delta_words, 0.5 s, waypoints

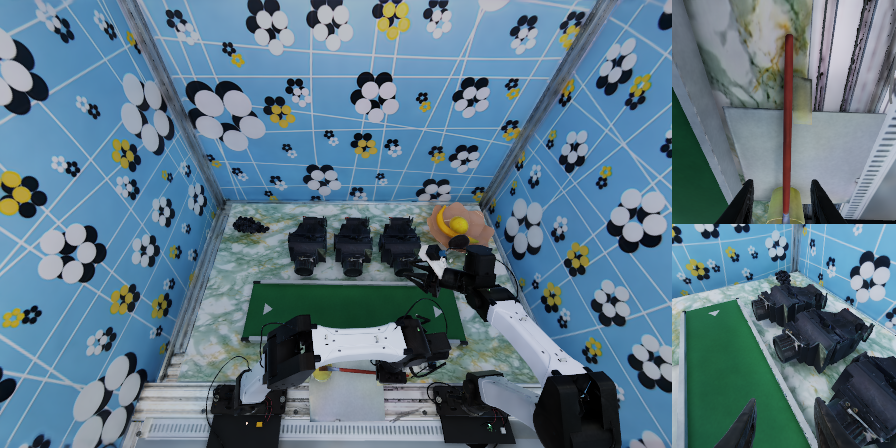R 217 715 404, -83 34 45, 48 0 88, 42. L 128 827 172, -11 99 3, -3 3 -100, 40. Camera 923, 0 78 62, 100 0 0

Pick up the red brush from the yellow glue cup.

R up 2 near 1 tipaway 0 close 1 L left 16 down 6 near 4 tipnear 1 tipleft 4 close 1
